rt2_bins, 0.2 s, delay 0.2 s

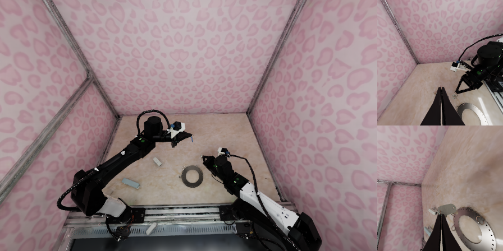R 256 -135 154, 77 45 -45, -19 -51 -84, 2. L 301 -48 320, 14 -97 -19, -98 -11 -18, 2. Camera -101 -45 888, 63 0 -77, -2 -100 -1

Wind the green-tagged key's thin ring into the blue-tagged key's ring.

0 124 133 143 111 105 133 255 128 128 127 121 127 126 255
